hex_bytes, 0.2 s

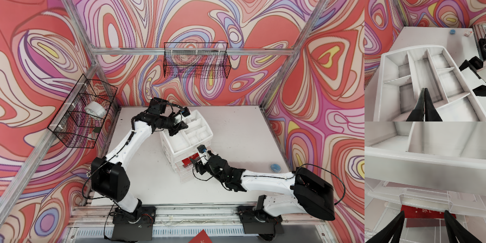R 74 738 370, -56 41 72, 78 -3 62, 68. L 17 614 470, 79 57 24, 23 9 -97, 0. Camera 879, 0 77 63, 100 0 0

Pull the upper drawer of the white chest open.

7F38127D17E87F98053BD8328057EF809822826FFF
